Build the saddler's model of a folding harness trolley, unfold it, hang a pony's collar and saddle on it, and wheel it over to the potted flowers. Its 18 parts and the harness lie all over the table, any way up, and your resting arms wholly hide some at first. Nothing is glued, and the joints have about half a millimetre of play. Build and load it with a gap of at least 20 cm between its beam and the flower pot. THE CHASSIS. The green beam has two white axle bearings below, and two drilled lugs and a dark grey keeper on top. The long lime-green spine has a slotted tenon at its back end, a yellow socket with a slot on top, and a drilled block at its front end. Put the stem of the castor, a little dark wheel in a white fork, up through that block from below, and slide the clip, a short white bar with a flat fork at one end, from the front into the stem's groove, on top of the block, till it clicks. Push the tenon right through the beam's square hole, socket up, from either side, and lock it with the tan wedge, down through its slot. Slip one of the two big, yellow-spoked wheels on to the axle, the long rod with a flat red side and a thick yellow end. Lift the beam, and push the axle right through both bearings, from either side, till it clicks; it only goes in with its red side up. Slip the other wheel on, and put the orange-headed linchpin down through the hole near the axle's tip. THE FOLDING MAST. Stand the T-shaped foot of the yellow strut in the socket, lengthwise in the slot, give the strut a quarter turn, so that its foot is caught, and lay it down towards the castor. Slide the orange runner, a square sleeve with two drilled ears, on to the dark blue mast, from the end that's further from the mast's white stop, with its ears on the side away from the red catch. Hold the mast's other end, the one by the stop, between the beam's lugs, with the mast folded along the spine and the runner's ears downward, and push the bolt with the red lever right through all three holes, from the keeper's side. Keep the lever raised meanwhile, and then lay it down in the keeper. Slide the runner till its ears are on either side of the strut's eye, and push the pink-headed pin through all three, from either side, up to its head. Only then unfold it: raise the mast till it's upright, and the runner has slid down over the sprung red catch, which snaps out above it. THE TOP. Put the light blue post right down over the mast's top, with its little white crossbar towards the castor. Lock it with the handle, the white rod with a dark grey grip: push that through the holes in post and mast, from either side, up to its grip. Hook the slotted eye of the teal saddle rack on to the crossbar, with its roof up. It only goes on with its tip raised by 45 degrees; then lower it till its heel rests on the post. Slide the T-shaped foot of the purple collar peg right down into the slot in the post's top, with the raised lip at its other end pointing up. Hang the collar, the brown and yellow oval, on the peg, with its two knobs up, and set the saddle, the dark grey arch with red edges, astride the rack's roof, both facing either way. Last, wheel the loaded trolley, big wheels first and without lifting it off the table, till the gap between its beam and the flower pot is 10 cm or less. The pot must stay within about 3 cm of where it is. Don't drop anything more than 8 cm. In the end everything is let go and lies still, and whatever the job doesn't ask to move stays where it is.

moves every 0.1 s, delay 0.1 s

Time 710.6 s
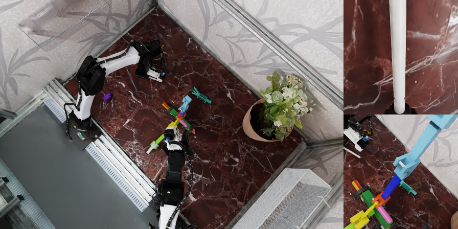C578 R510724278516541590593464500036 L467787360496600495467494406015

L509487486506472497490
L511488488506472497490
L510490489506472496490
L509492491506472496490
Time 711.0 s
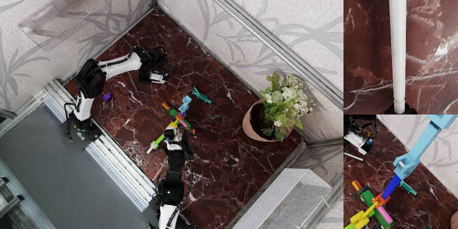C578 R510724278516541590593464500036 L468789353496600495492495400015

L507489497506479496490
L508489501506482496490
L508490503507484496490
L506493503506487496490
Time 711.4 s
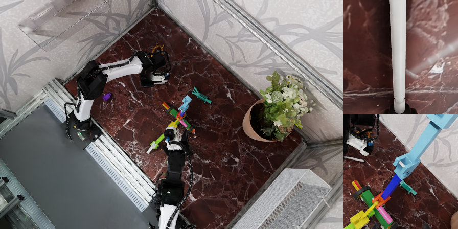C578 R510724278516541590593464500036 L469791350496600495513496401015

L505494504506490496490
L505491506506494496490
L504493507506496497490
L503495507505498497490
